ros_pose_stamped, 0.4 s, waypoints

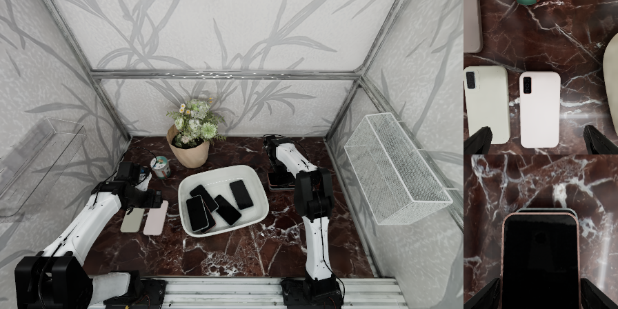R 438 -271 49, 4 -37 -93, -100 -7 -1, 72. L 290 300 114, 32 -2 -95, 0 -100 2, 87. Camera -60 -28 847, 62 0 -78, 0 -100 0
right_pose: {position: {x: 0.4378, y: -0.2708, z: 0.0491}, orientation: {x: 0.716, y: -0.672, z: 0.142, w: 0.126}}
right_gripper: {position: 0.0722}
left_pose: {position: {x: 0.2896, y: 0.2998, z: 0.1142}, orientation: {x: 0.986, y: 0.001, z: 0.164, w: 0.012}}
left_gripper: {position: 0.0873}

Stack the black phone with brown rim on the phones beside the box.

right_pose: {position: {x: 0.4314, y: -0.2777, z: 0.0543}, orientation: {x: 0.715, y: -0.666, z: 0.149, w: 0.150}}
right_gripper: {position: 0.0566}
left_gripper: {position: 0.0882}
